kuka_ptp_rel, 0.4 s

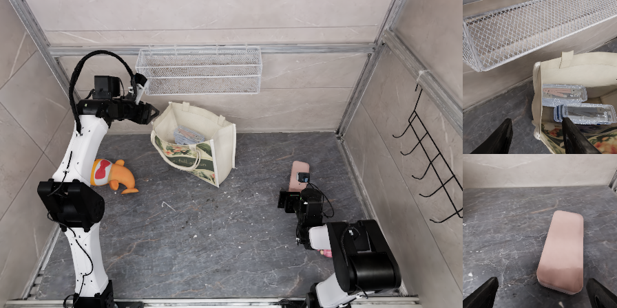R joints 3 88 19 44 2 3, 378 -290 76, 91 2 -42, 1 -100 -3, 93. L joints -1 123 134 -51 22 17, 571 225 297, 69 -39 -61, -48 -87 1, 51. Camera -130 -61 886, 65 0 -76, 0 -100 -1

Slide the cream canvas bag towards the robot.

L: PTP_REL {A1 -2.63, A2 1.77, A3 -2.61, A4 6.87, A5 -4.77, A6 2.32}
L: GRIP(50.3)
